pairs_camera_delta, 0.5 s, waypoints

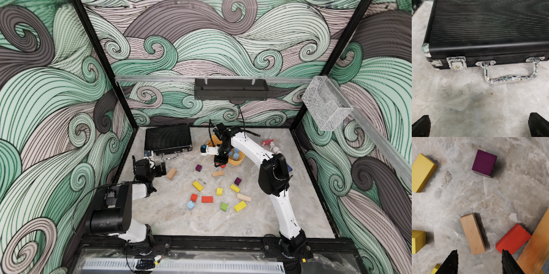R 59 137 918, -29 64 71, 11 -71 69, 41. L -282 155 937, -3 -29 96, 100 -8 0, 93. Camera 886, 0 -66 -76

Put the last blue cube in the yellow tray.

R: position x=-108 y=+126 z=-95 rotation rx=+3.5 ry=-22.2 rz=-30.7 grip=+4 | L: position x=+0 y=+0 z=+0
